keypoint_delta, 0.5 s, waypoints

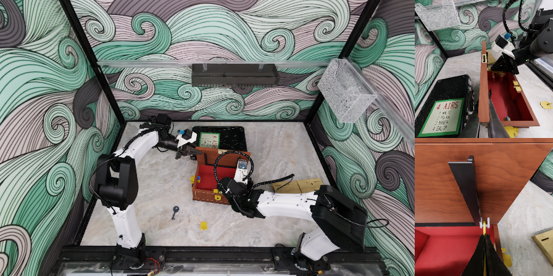R 133 745 438, 13 39 91, 99 0 -15, 3. L -36 652 492, 94 32 -8, -14 16 -98, 12. Camera 871, 0 76 65, 100 0 0

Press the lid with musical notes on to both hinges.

R501497504505511495496511497 L500500501502499512499502489
